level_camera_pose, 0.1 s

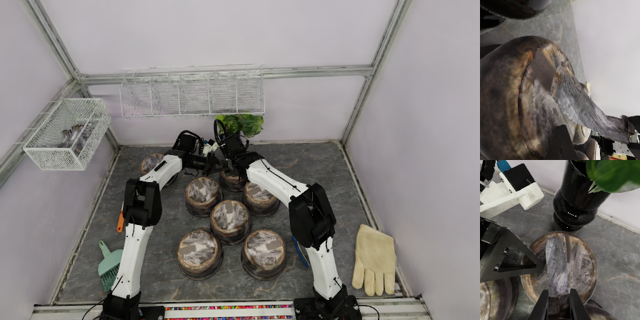R -42 730 623, -14 70 70, 92 -17 36, 22. L -81 798 650, 93 36 4, 36 -89 -27, 0. Camera 893, -2 76 65, 100 2 0
R489682406486570570592483536022 L480700412593536504536411473000

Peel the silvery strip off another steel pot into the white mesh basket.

R490678404484569571592484536012 L471694416592537511539411475000
